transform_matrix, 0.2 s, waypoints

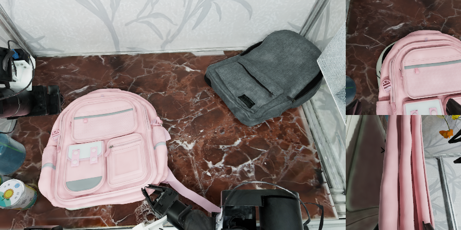R 135 56 112, 62 78 -7, 12 -1 99, 38. L 329 303 284, 55 3 -83, 5 -100 -1, 90. Camera -7 -26 789, 48 0 -87, -4 -100 -2
right matrix: -0.777 0.116 0.618 0.135 0.622 -0.007 0.783 0.056 0.095 0.993 -0.067 0.112; gripper: 0.038
left matrix: 0.831 0.045 0.554 0.329 0.034 -0.999 0.031 0.303 0.555 -0.007 -0.832 0.284; gripper: 0.090

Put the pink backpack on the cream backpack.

right matrix: -0.777 0.124 0.617 0.134 0.628 0.081 0.774 0.054 0.046 0.989 -0.141 0.094; gripper: 0.000
left matrix: 0.831 0.045 0.555 0.329 0.034 -0.999 0.031 0.303 0.556 -0.007 -0.831 0.285
